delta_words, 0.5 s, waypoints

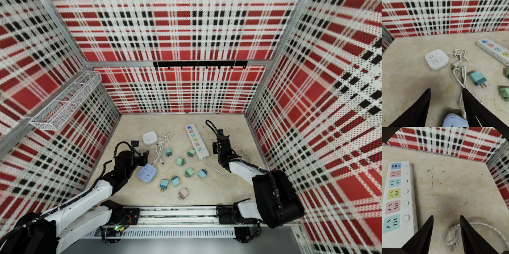R 184 694 436, 7 58 81, 99 -14 1, 50. L -293 675 364, 12 48 87, 99 0 -13, 59. Camera 796, 0 77 64, 100 1 0

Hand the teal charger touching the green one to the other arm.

R left 133 up 39 near 4 tipnear 26 ccw 18 tipleft 4 close 1 L right 100 down 22 near 191 tipnear 33 cw 8 tipright 1 close 1
